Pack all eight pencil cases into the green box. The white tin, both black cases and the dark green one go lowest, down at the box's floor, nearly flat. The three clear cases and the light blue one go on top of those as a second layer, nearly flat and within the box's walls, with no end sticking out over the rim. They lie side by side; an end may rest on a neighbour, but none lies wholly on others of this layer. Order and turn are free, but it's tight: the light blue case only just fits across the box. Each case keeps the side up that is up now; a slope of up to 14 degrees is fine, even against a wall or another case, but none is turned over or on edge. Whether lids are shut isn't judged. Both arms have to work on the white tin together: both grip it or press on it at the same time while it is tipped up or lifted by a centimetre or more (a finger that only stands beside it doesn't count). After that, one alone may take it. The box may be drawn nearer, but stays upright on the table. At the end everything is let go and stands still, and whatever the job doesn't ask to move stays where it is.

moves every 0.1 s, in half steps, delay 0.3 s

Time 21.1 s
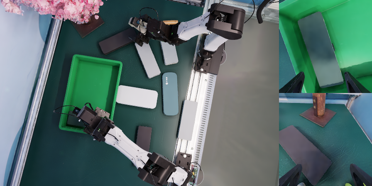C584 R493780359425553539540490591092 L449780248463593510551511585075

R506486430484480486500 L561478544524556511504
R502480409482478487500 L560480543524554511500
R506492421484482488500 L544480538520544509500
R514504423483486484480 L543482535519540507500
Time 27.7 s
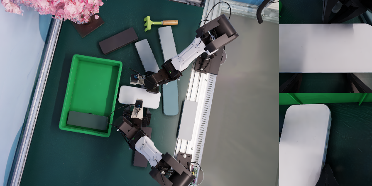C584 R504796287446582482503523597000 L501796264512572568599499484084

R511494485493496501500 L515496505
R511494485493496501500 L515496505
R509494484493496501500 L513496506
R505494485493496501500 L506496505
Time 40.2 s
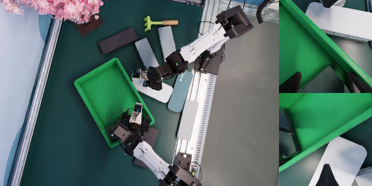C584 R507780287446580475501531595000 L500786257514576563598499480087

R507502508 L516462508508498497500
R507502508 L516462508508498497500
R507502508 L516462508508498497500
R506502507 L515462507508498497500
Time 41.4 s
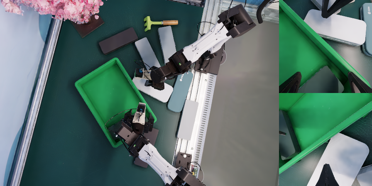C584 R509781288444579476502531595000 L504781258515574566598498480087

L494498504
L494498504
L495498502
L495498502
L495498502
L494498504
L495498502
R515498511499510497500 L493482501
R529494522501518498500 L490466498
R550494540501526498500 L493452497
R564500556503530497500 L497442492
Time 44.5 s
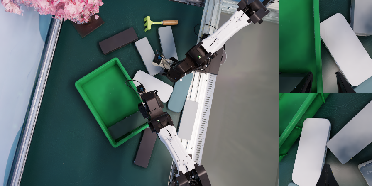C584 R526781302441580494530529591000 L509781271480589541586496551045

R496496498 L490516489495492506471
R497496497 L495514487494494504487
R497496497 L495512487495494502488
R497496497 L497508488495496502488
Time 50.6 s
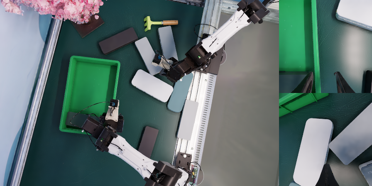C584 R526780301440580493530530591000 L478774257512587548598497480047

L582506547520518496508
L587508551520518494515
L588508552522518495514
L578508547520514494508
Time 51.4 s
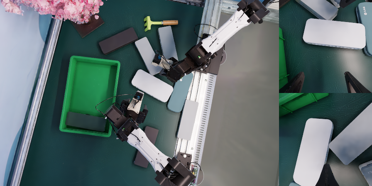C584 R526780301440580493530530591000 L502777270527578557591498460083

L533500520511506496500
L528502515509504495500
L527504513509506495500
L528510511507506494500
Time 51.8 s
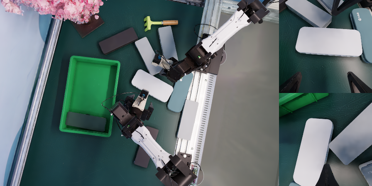C584 R526780301440580493530530591000 L506779273530574560590499457086

L529514509508506493500
L530516507508506493500
L528518506506506492500
L524516505503506493500
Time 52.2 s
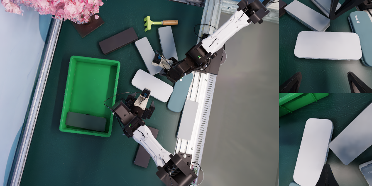C584 R526780301440580493530530591000 L508779274531572562589500455086

L522514506503504495500
L519516502501504494500
L520516500498504495500
L519516498499502493500
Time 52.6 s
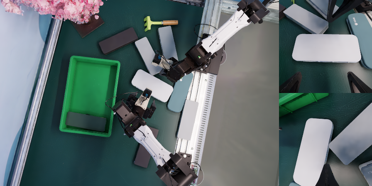C584 R526780301440580493530530591000 L509779275532570563589501454086

L519518498498502495500
L516516499498502495500
L511512501
L504506502
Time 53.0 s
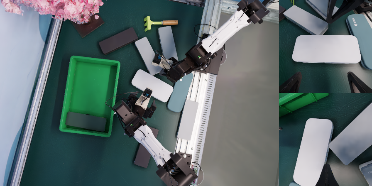C584 R526780301440580493530530591000 L510779275533570563588501453086

L500506500
L501504498
L501504498
hold
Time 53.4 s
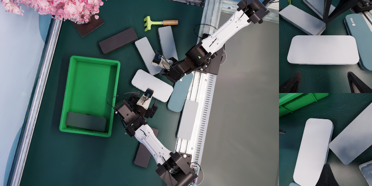C584 R526780301440580493530530591000 L511780275535570563588500452086

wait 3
R495514497498502504500 L500516504
R489526495496504505500 L501530512504502502500
R491548496497504505500 L502550510
R497564501 L504558511
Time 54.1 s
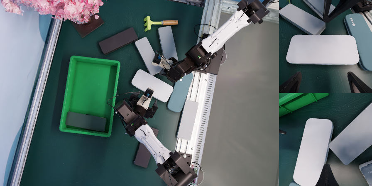C584 R526780301440580493530530591000 L511781275535570563588499453086

R500548504 L500536509
R500538504501502503500 L498526510503500503500
R500530504 L497518507
R507536510503502499500 L497520505
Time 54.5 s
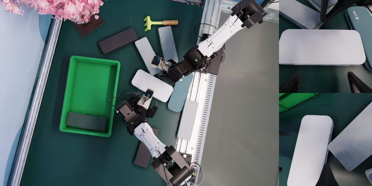C584 R525789301440580494531530590000 L513791276536570562588497452086

R508536510 L499524502
R504530506 L500522504
R500524500 L501512512
R499520497 L503508517
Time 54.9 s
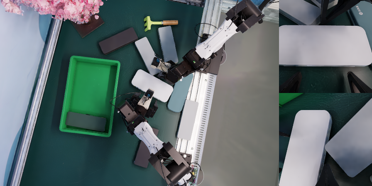C584 R525792301441580494531530590000 L513794276536570562588498452086

R501512498 L502502514
R500508496 L501500516
R497502492 L500500515
R496502489 L501500516
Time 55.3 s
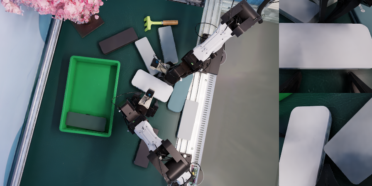C584 R524795300441580494531530590000 L514796277536569563587498451086

R493498490 L498498514
R493496490 L498498514
R495496491 L499498513
R496496489 L499498513
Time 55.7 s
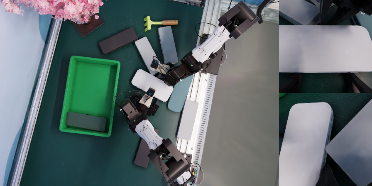C584 R524796299441581495532528590000 L515796278536569563588498452086

R496496489 L499498513
R496496489 L499498513
R496496489 L499498513
R496496489 L498498510
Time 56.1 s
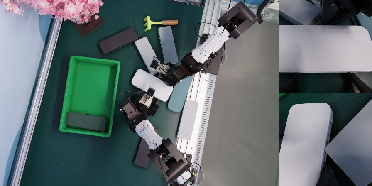C584 R524796300441581496532528590000 L515796278536569563588498452086

R497496488 L498498510
R497496488 L498498510
R497496488 L498498510
R496496489 L498498510
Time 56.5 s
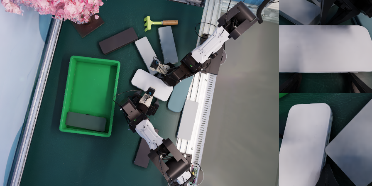C584 R524796300441580497533527591000 L515796279536569563588498452086

R496496489 L499498511
R496496489 L498498510
R496496489 L498498510
R496496489 L498498510
R489486482491498505500 L510492511503506499500
R482478472487496509500 L523486513504510495500
R479470468486498511500 L525480514506512496500
R477462465484498515500 L526474516509512495500
R474440461483498518500 L528460515512514497500
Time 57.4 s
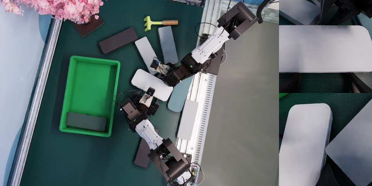C584 R524796300441580498533527591000 L515796279536569563588498452086

R470420455481498522500 L530444516518514499500
R471396453481498527500 L527420517522514501500
R467380452481498531500 L527398519527514504500
R469368457487496534500 L524376520533514509500
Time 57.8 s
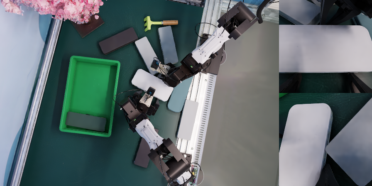C584 R525795300441581499533526591000 L515795278537570562587497452086

R470362460490492535500 L521364521538514513500
R450354446481488537500 L507358523540512514500
R432352433468484540500 L492356527542510515500
R436380433466484535500 L496384529537512510500
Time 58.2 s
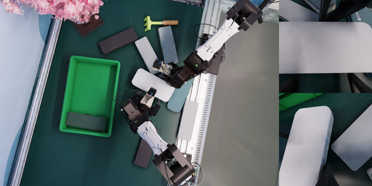C584 R525781299435576501529524593000 L515785277533569564588502452086

R417404435469480530500 L479408532532510508500
R400422436472474527500 L464428530529506504500
R379428433473468525500 L445434528527504504500
R373432431475462526500 L440444525525502503500
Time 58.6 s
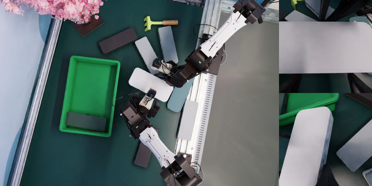C584 R521774298431573500525524594000 L512778276529568568589506455086

R377432428475460526500 L440450525523504502500
R380432427475458526500 L441450523523504502500
R381432428475458526500 L439450523523504502500
R384432427478456525500 L439450523523504502500
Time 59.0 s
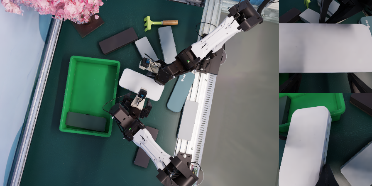C584 R504773298432574495520524595000 L498776276521567571593507465086

R389436427478456523500 L439450523523504502500
R392438428479458521500 L439452523523506502500
R400448430481458518500 L439454523523506502500
R408458431481458513500 L439454523525506503500
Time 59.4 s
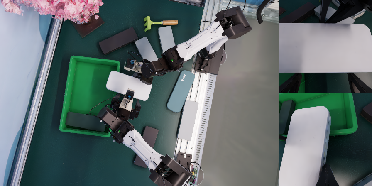C584 R490773297433573490513525596000 L486775274516568572596508472086

R418472434483460508500 L440454521524508505500
R429486439486460502500 L439452523524508505500
R430490441487462500500 L438448524525510507500
R432492442489464499500 L440448525525510507500
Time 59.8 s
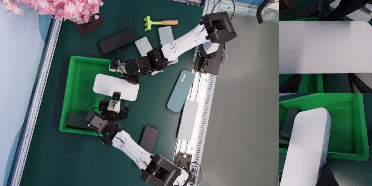C584 R475771295433572484505526596000 L472776272510568573598508479086

R435494441489464499500 L438448524525510507500
R435496441488464501500 L440448525527510508500
R439500441488466501500 L442450526527510508500
R444504441489466499500 L445452528526512510500
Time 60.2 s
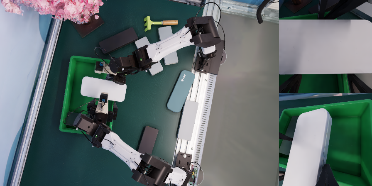C584 R460770294433571479498526597000 L458776271505567574598510485086

R461514442490470498500 L462462531525514507500
R473524444488472497500 L477472531523516506500
R497536450486478491500 L498482532521518503500
R508542455484482488500 L509486533520518500500
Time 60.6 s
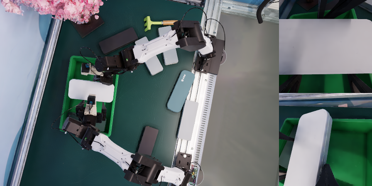C584 R446769292431568475491526596000 L445776270499566575599512490086

R523550455484484486500 L528494535517520497500
R533556452485484484500 L540500534516520494500
R537556449485486484500 L548502535517520492500
R543560445485486484500 L556508537515522491500
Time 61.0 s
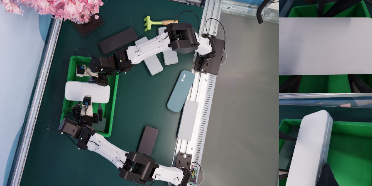C584 R444775291434570473491528596000 L443783269501567574599508491086

R536564451487486485500 L546510539515520491500
R524564458487488490500 L536508541516520494500
R510554463488488492500 L526504539517518497500
R500546471489490495500 L518498537517516497500
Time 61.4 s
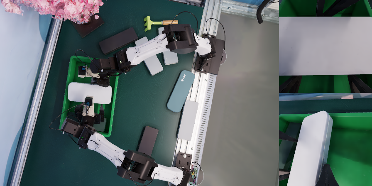C584 R446780291437572472493530595000 L446788268505569572599504490086

R506546483494490493500 L509490533517514501500
R509544491497492492500 L502488529516512503500
R515542491500492491500 L502492525514510502500
R514532489500490491500 L503492523513508501500
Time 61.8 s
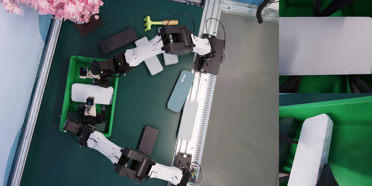C584 R445787291438574472494531595000 L446794268508569572599500489086

R517528492502492492500 L500494515511506501500
R519528498502492490500 L496496509510504502500
R519526502502494490500 L493496506508502502500
R522528506503496488500 L490498502508500502500
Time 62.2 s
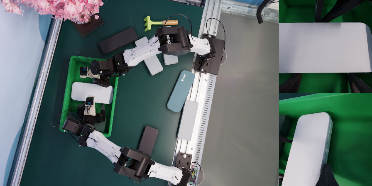C584 R445790292440575473495530595000 L446794269508569572599501489086

R521528507503496488500 L491498500508500502500
R521528512503494488500 L494498495506500501500
R521528516502494486500 L494498489
R521528521502492486500 L494498484505498498500
